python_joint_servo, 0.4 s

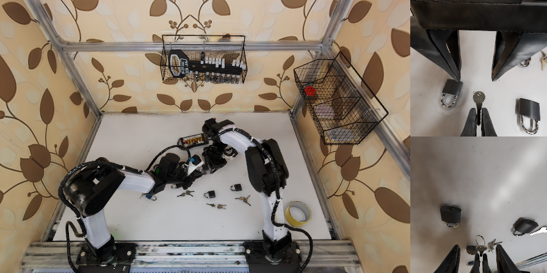R joints 28 119 93 -64 -15 93, 329 -81 71, -12 24 -96, -91 -42 1, 40. L joints -41 106 43 27 20 12, 301 -32 61, 35 -76 -54, -90 -43 2, 3. Camera -156 -61 892, 63 0 -78, -1 -100 -1
right.servo_j([0.482, 2.080, 1.624, -1.112, -0.261, 1.630])
right.gripper.move(0.040)
left.servo_j([-0.717, 1.843, 0.753, 0.467, 0.347, 0.213])
left.gripper.move(0.003)

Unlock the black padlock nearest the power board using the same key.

right.servo_j([0.482, 2.080, 1.621, -1.111, -0.261, 1.630])
right.gripper.move(0.041)
left.servo_j([-0.715, 1.846, 0.755, 0.494, 0.349, 0.212])
left.gripper.move(0.000)
